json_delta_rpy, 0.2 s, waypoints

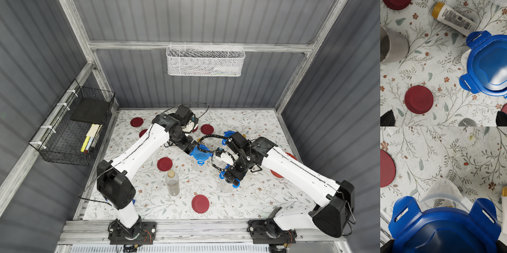R 196 -137 166, 9 14 -99, 79 -61 -1, 87. L 324 82 214, 29 -21 -93, -64 -77 -3, 96. Camera -125 66 893, 63 -2 -78, -1 -100 1

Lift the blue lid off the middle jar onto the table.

{"right": {"position": {"x": 4.4, "y": -57.3, "z": 34.4}, "rotation": {"roll": 3.8, "pitch": -3.4, "yaw": -14.2}, "grip": 0.84}, "left": {"position": {"x": -26.5, "y": -36.6, "z": 9.8}, "rotation": {"roll": 5.5, "pitch": 9.0, "yaw": -7.8}}}
